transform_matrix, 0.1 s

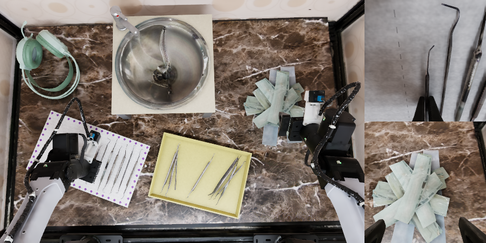R 401 -332 115, 63 0 -78, 1 -100 1, 94. L 254 317 16, 5 -2 -100, -34 -94 0, 3. Camera 282 2 885, 13 1 -99, -1 -100 -2
right matrix: 0.778 0.014 0.628 0.401 0.016 -1.000 0.003 -0.332 0.628 0.008 -0.778 0.115; gripper: 0.094
left matrix: 0.938 -0.344 0.047 0.254 -0.344 -0.939 -0.018 0.317 0.050 0.001 -0.999 0.016; gripper: 0.003

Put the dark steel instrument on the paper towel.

right matrix: 0.778 0.015 0.628 0.401 0.016 -1.000 0.004 -0.332 0.628 0.007 -0.778 0.115
left matrix: 0.935 -0.344 0.082 0.263 -0.343 -0.939 -0.026 0.316 0.086 -0.003 -0.996 0.021; gripper: 0.000
